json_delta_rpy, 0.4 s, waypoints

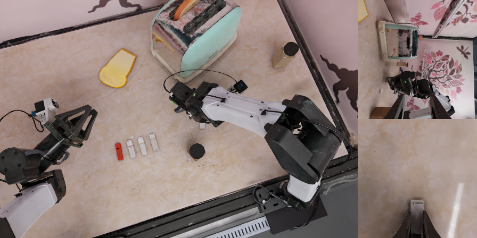R 319 -203 16, 16 -54 -82, -95 -30 1, 16. L 371 175 178, 49 -87 1, 3 4 100, 33. Camera 164 7 750, 21 -8 -97, -30 -95 1

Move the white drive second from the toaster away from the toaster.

{"right": {"position": {"x": -0.6, "y": -1.0, "z": 0.0}, "rotation": {"roll": -0.3, "pitch": 0.2, "yaw": 0.0}, "grip": 0.03}, "left": {"position": {"x": 0.0, "y": 0.0, "z": -0.1}, "rotation": {"roll": 0.0, "pitch": 0.1, "yaw": 0.0}, "grip": 0.37}}
